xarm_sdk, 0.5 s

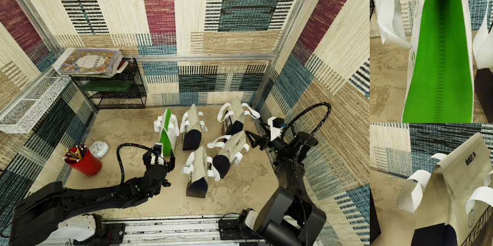R 354 -386 246, 86 49 -12, 49 -87 -2, 91. L 294 44 170, 97 -8 -21, -10 -99 -7, 89. Camera -46 -61 794, 63 -1 -78, -3 -100 -1
right.set_servo_cartesian([353.9, -386.3, 246.0, -170.6, -83.2, 20.2])
right.set_gripper_position(850)
left.set_servo_cartesian([294.3, 43.5, 170.4, -160.7, -76.9, -24.3])
left.set_gripper_position(835)

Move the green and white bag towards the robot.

right.set_servo_cartesian([353.8, -386.2, 245.8, -170.0, -83.2, 19.6])
left.set_servo_cartesian([350.4, 30.5, 160.9, -175.3, -80.4, -11.0])
left.set_gripper_position(846)
